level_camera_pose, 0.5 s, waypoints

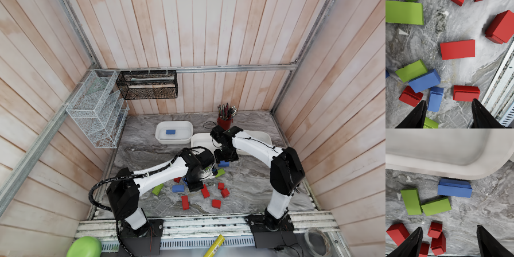R 154 791 413, 2 100 4, 99 -3 16, 69. L -8 786 286, 7 100 1, 28 -1 -96, 57. Camera 897, -2 78 63, 100 2 0
R539698353502600504599497516069 L498696322507600501528499404057

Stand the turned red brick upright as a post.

R529700328510599491571499570058 L467690341505600506573500432083
